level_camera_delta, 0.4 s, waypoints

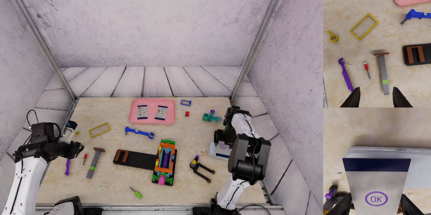R 324 805 443, -1 100 -3, 97 0 -23, 67. L -391 699 380, 15 83 54, 97 0 -26, 44. Camera 892, 0 75 66, 100 0 0

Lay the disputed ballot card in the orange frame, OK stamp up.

R347438469500502495497 L500500500500500500499
